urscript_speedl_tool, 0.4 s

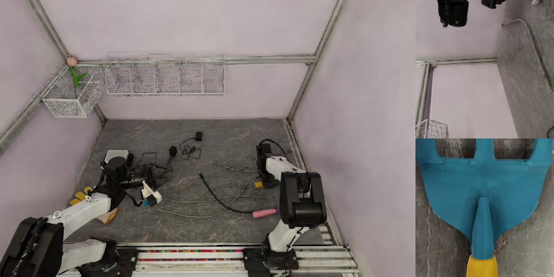R 283 846 428, 31 94 13, 18 7 -98, 20. L -166 690 386, 94 18 30, -17 98 -7, 59. Camera 878, -1 77 64, 100 1 0

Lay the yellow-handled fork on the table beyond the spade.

speedl(in_tool([0.000, 0.000, 0.001, -0.01, 0.00, 0.00]), a=5) # right
rq_move(127) # right
speedl(in_tool([0.000, 0.000, 0.000, 0.00, 0.00, 0.00]), a=5) # left
rq_move(90) # left
